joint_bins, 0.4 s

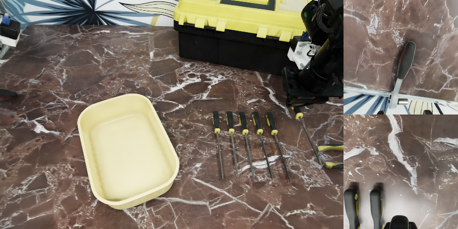R joints 7 98 68 -45 2 7, 359 -263 71, 24 0 -97, -1 -100 -1, 14. L joints 16 131 130 -85 -3 99, 435 442 128, 4 6 -100, -99 -12 -5, 35. Camera -9 -10 481, 63 3 -78, 3 -100 -1

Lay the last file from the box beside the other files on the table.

128 128 128 128 128 128 0 131 131 132 132 125 142 99
